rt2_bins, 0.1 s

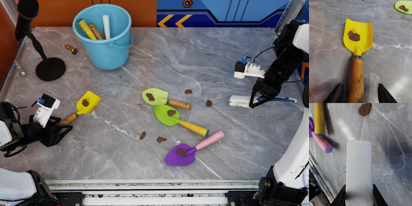R 299 -323 90, -25 34 -90, 76 -51 -41, 32. L 251 305 29, 58 -50 -64, -55 -82 14, 55. Camera -116 4 720, 55 -1 -84, -1 -100 0

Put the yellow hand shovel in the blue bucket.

0 128 128 128 128 128 128 255 128 128 128 128 128 127 103
